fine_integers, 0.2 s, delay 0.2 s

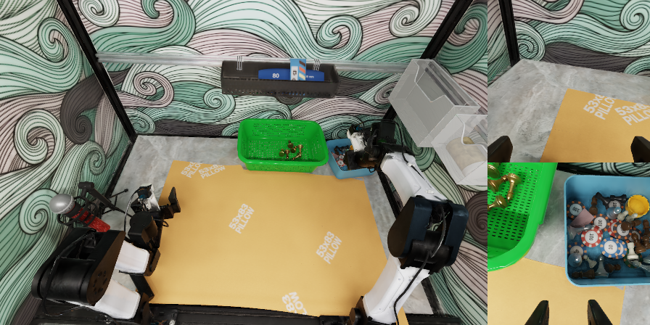R 509 -359 153, 59 6 -80, 19 -98 7, 32. L 358 317 120, 98 14 -12, 15 -99 8, 94. Camera -58 18 814, 63 2 -78, 4 -100 1
50920,-35853,15323,29620,3223,9881,3152,35758,31704,11962,-23017,-2555,-20611,9400

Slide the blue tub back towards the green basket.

49913,-35631,14481,29934,3338,9470,3206,35768,31696,11991,-23009,-2543,-20621,9400
